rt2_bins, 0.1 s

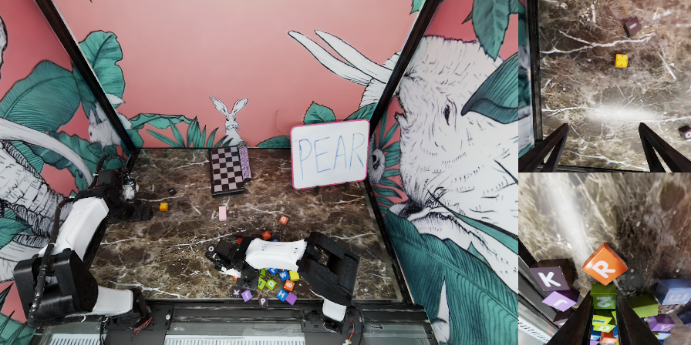R 117 -43 15, -1 -2 -100, 98 -21 0, 29. L 296 366 127, 28 3 -96, 11 -99 0, 93. Camera -111 -73 895, 62 1 -78, 1 -100 0

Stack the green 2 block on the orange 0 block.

0 132 125 138 128 128 129 199 128 128 128 128 128 128 0
